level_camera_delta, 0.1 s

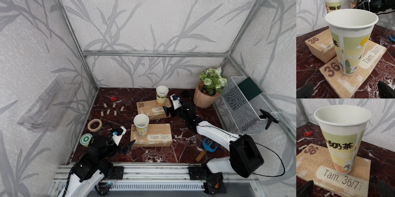R 160 673 523, -45 35 82, 87 -2 49, 94. L -109 668 291, 66 32 68, 72 1 -70, 94. Camera 879, 1 76 65, 100 -1 0

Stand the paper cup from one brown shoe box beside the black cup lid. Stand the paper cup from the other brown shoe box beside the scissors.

R490489510501501503500 L504490506500495499500
